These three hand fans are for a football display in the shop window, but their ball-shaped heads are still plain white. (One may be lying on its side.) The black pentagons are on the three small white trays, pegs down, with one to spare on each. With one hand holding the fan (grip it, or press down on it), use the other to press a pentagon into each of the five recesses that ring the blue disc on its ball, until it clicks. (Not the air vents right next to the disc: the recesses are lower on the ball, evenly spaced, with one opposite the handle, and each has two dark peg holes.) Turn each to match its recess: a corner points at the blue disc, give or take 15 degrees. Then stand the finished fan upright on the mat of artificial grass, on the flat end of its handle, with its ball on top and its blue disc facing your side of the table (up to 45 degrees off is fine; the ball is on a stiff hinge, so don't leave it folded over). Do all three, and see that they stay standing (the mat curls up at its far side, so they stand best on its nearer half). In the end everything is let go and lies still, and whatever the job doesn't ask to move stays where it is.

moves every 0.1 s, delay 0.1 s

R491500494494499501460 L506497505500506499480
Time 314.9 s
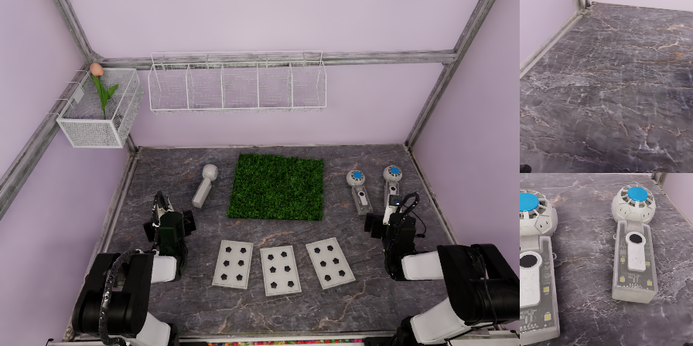C550 R600705381523541588597488480093 L423702379461538584592507539094

R483500487489498502460 L511494509499512499480
R475497480483498503470 L518493515499518498489
R470494477480499504489 L523490519499522499500
R471500472475500504495 L524487520500521499500
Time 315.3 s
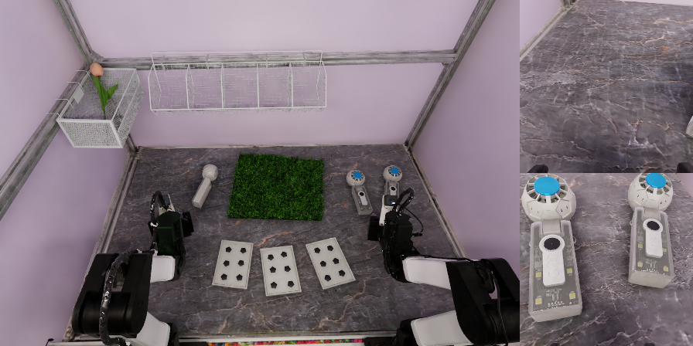C550 R594704377518549585598488486047 L425703380470541586595505531074

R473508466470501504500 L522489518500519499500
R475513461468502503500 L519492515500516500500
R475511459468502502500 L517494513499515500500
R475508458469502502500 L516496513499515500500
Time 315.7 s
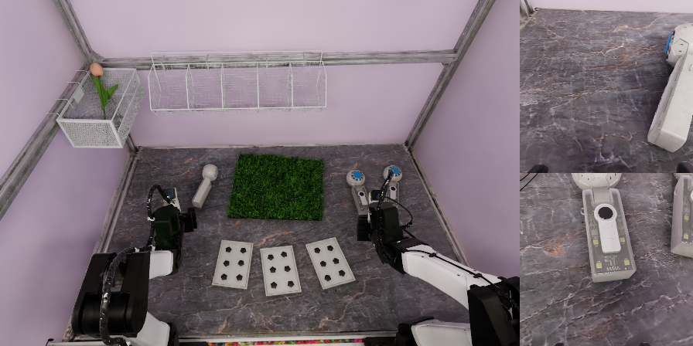C550 R582702371512569572599491493044 L431700385486541590599503514074

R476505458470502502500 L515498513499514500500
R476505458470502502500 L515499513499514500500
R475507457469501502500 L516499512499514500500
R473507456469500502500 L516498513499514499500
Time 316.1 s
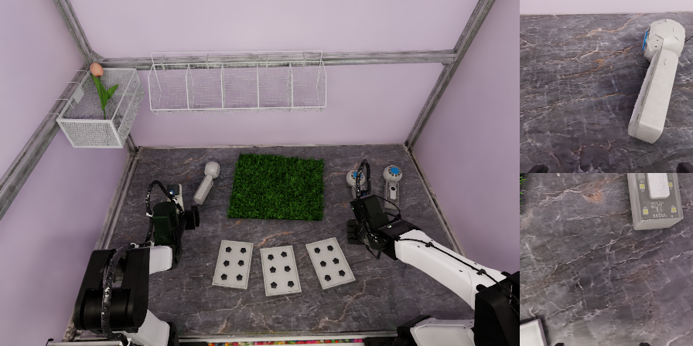C550 R572701362508585552600493497044 L435700388497542591600502502074

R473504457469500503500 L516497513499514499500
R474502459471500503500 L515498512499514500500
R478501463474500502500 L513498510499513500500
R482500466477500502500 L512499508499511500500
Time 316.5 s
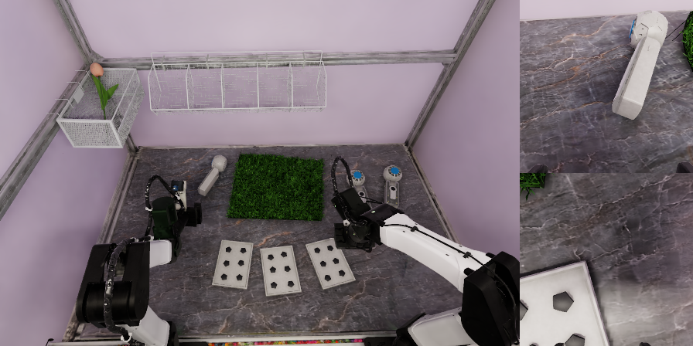C550 R560702353503597526600497501044 L439700391510543590599500489074

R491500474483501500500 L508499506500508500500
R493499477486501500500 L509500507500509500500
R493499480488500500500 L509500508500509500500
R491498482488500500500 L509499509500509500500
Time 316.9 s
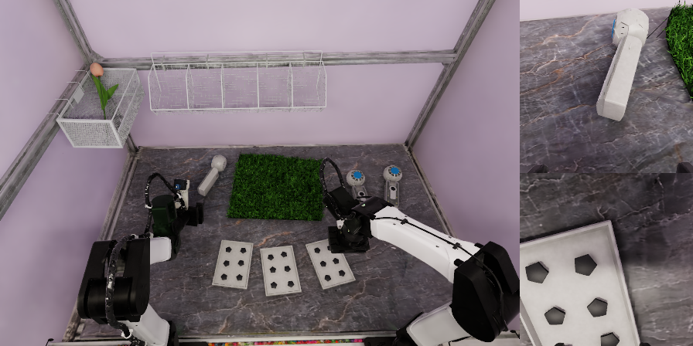C550 R557702348502599513600498502044 L442701392515544589599499483074

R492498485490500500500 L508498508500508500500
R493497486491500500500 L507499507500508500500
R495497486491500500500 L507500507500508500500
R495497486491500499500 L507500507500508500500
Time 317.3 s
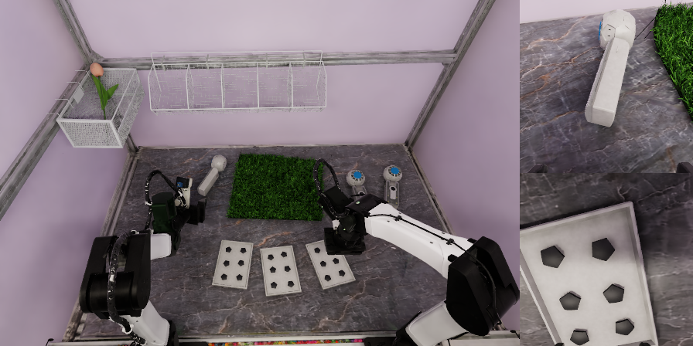C550 R554702346500600507600500502044 L444701394521544587597499477074

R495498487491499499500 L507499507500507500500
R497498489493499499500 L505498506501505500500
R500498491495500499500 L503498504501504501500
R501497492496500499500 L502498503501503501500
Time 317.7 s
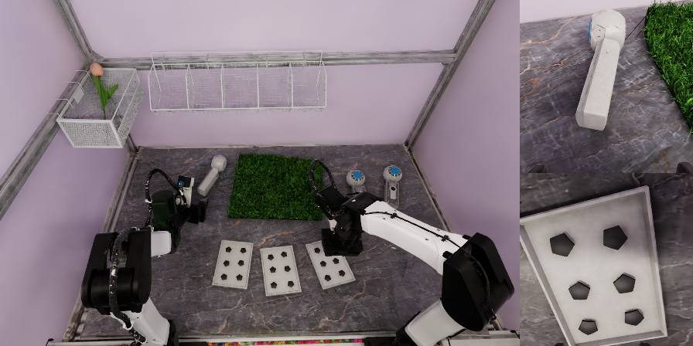C550 R552702344499600502600501503044 L445702395525544586596498473074

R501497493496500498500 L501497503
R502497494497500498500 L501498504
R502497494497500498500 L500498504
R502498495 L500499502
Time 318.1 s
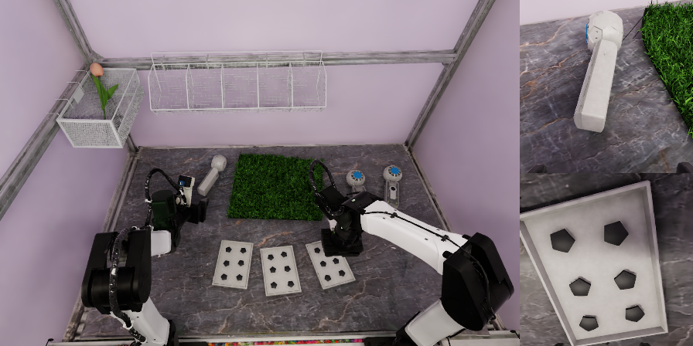C550 R552702343499600501600501503044 L445701395527544586596499471074

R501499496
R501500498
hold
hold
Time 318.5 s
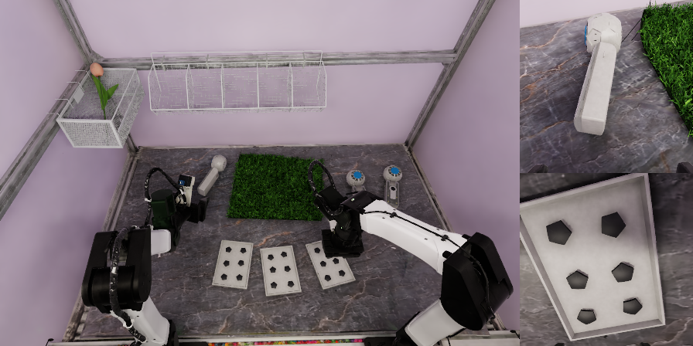C550 R552701342500600498600500503044 L445701395527543586595499470074

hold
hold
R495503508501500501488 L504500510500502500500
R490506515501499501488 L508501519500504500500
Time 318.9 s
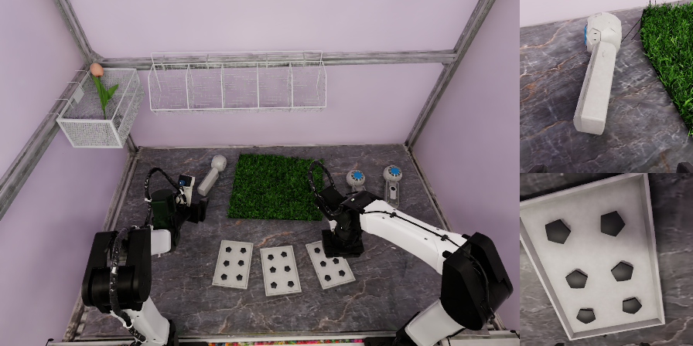C550 R552701342500600498600500503041 L445701396527544586595499470074

R490505514502499501493 L512503531500507500500
R493502510 L514506535500508500500
R496499506502499502500 L516510536499510500500
R497499504 L518513535499510500500
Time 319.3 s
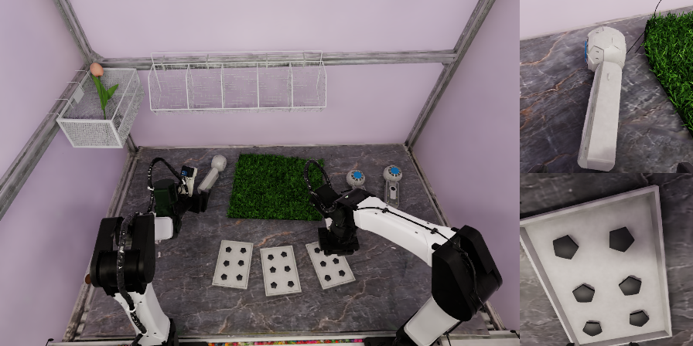C550 R550703345501600498600499503032 L446702406531543585594499466074

R497499504 L517521529499511500500
R498499504 L514528523499510500500
R498499503 L513523510499508500500
R499499503 L513512502500506500500
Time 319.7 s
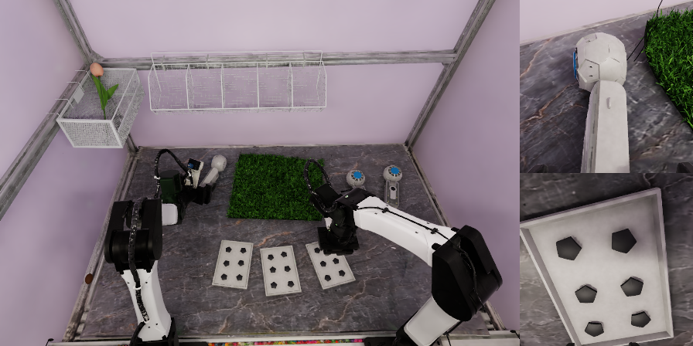C550 R550703345500600498600500503032 L449711417539545580590498457074

R499499502 L513499499502504500500
L515495498502503500500
L516495497502502500500
L516495495
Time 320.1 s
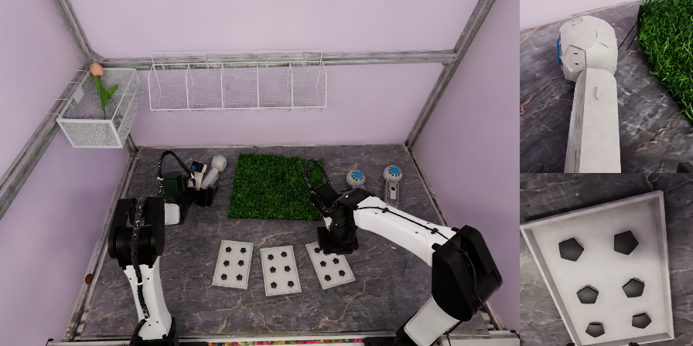C550 R550703345500600498600500504032 L451711416541545579589498455074

R493506511502499500500 L514495495
R486511520502499501500 L511495494
R483515525503498501500 L510495493
R486519520502498501500 L511495493
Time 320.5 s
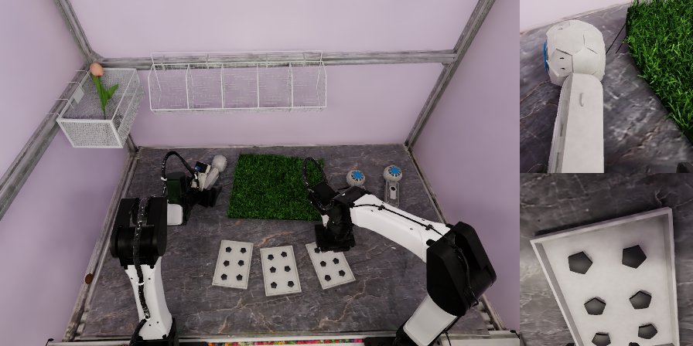C550 R547705350499600500600501505032 L454711416541544580589499455074

R491518513 L512495492
R494517509502499501500 L512495492
R495515507 L511496492
R496515505 L510496492
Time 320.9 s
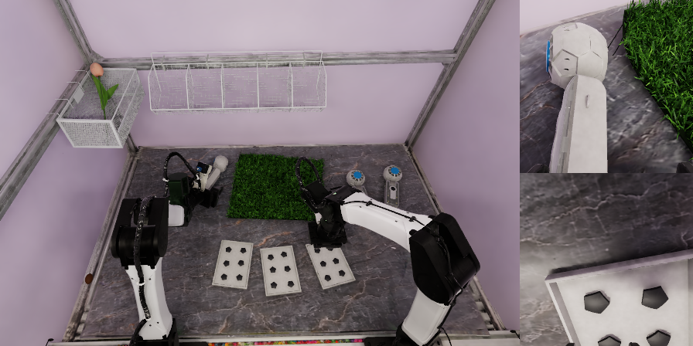C550 R544709354498600502600502506032 L455711416541544580589500454074

R499516501 L508496493
R500516499499499499500 L508496493
R501516498 L508496493
R501517498 L509496492
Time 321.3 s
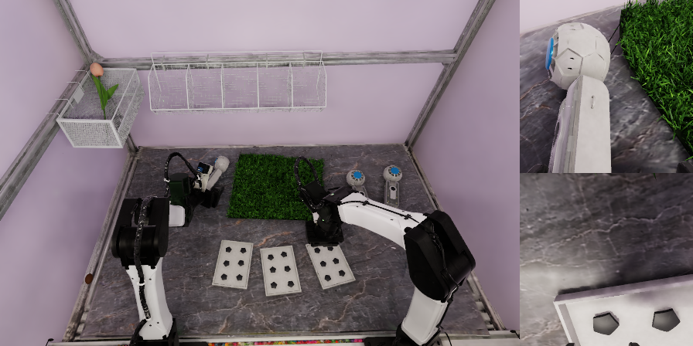C550 R543711356496600504600503506032 L456711416541544580589500454074

R502515497 L509496492
R503513495 L508496492
R503510494 L507496493
R504509493 L507496493
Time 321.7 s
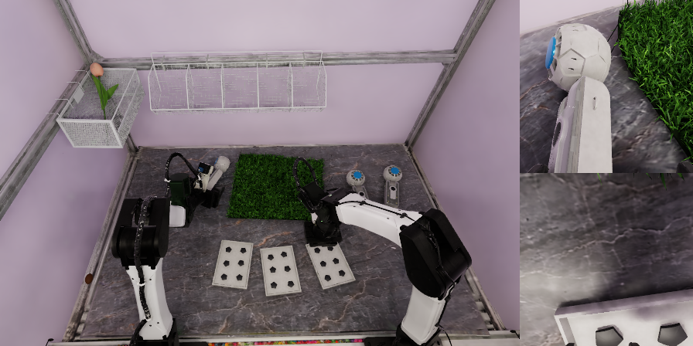C550 R542713357496600504600503507032 L456711415541544580589500454074

R504509493 L506497495
R504509493 L503498497
R503507494
R501504497 L496498501
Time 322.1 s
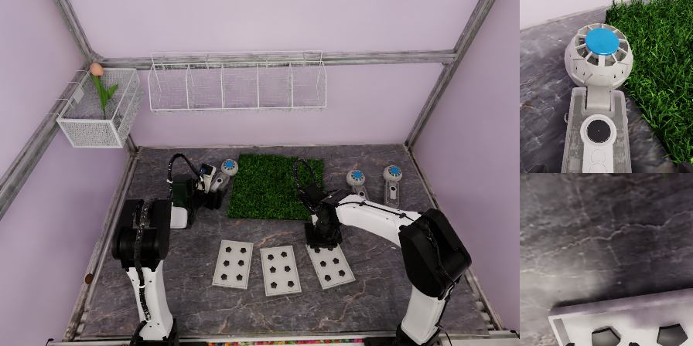C550 R543715356497600503600502507032 L459711413542545579589498454074

R500502499 L496497502
L497497502
L498498501
L499498501
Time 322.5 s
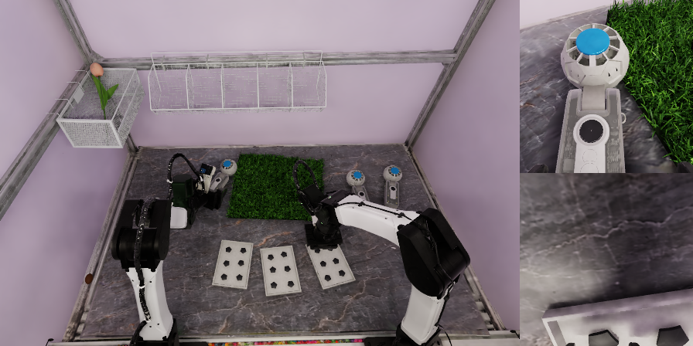C550 R543715355498600502600502507032 L459711413542544579589498454074

L499498501
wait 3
L497504502
L495507503
L495508503501499500500
L495511503
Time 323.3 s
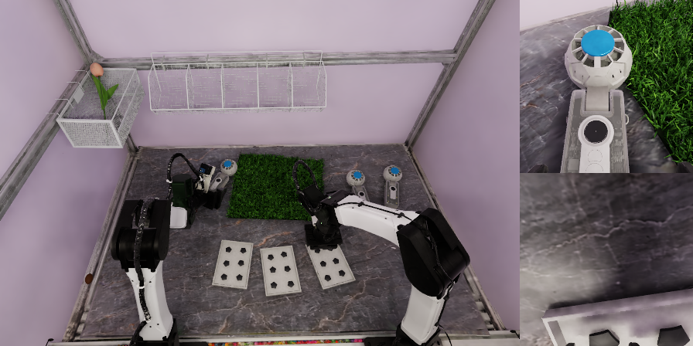C550 R543715355498600502600502507032 L458710414541544580589498455074

L496514503
L496519503
L495524502
L496526502
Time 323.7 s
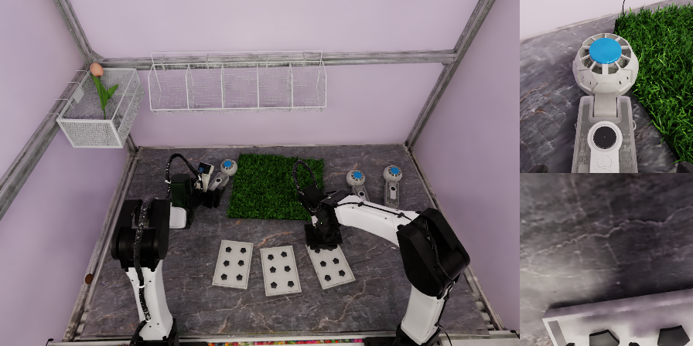C550 R543715355498600502600502507032 L457711415541542581589499455074

L497521501
L499516501
L499513501
L499513501
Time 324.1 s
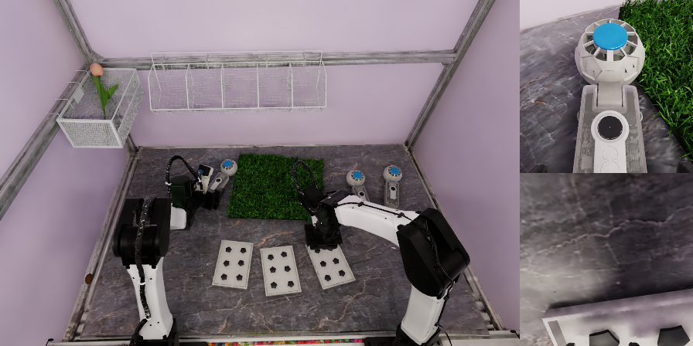C550 R543715355498600502600502507032 L456712415540543581590499456074

L499514501
L499514501
L500512500
L501506501
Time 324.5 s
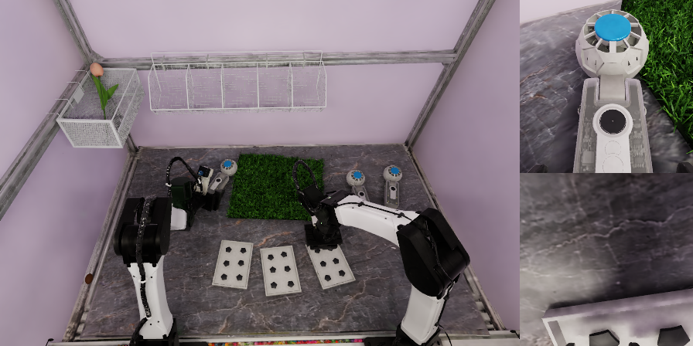C550 R543715355498600502600502507032 L456716415540544580590498456074

L501499502
L501497502
L501497502
L501498501
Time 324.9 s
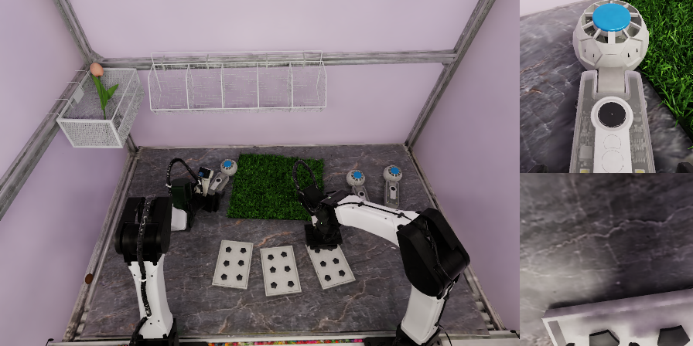C550 R543715355498600502600502507032 L456716415541544580589499455074

hold
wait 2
R501504498
R501508497498500499500
R501512497497500498500
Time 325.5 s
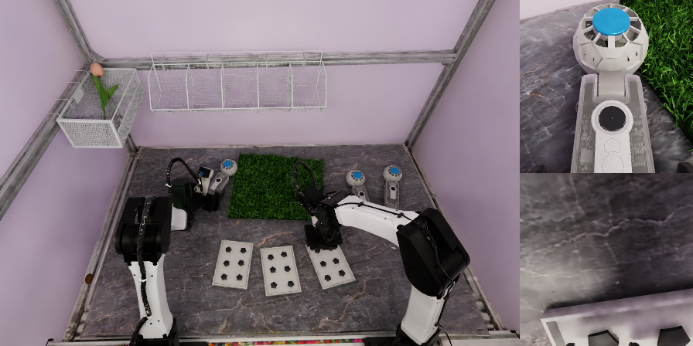C550 R543716354498600501600502507032 L456716415541543580589499455074

R500512499497500498500
R500508500
R500509499498500499500
R501512498497500498500
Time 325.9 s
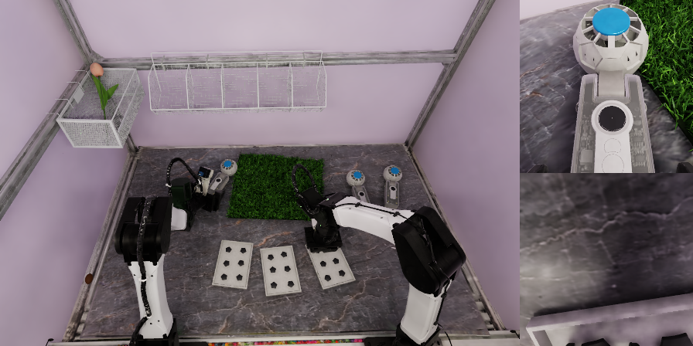C550 R544718354500600499600500507032 L456716415541543580589499455074

R501514498496500498500
R501513498496500498500
R501513498497500498500
R501512499498500499492
R501511499498500499492
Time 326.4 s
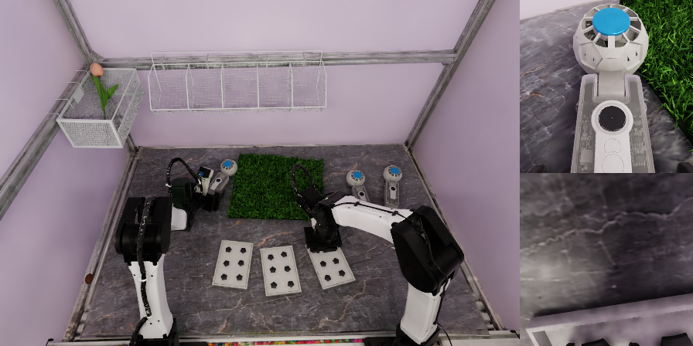C550 R544718354500600498600500507028 L456716415541543580589499455074

R501510499499500499492
R501509499499500499495
R500509499499500499494
R500509498
